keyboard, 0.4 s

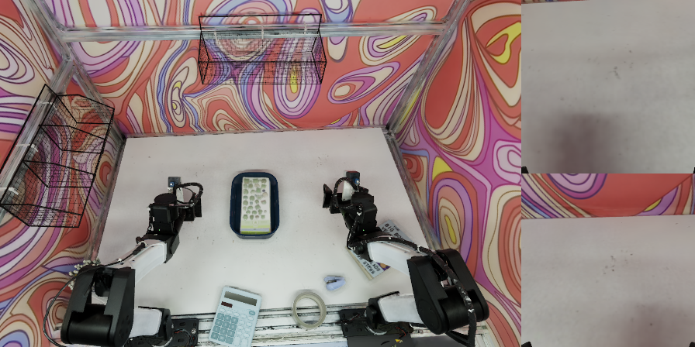R 255 812 482, -10 34 94, 99 5 9, 91. L -258 837 457, -3 51 86, 100 3 1, 91. Camera 937, 0 83 55, 100 0 0

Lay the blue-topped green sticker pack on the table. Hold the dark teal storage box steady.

R> a39 r14 s21 k9 L> d28 r16 w1 k8 e1 l2
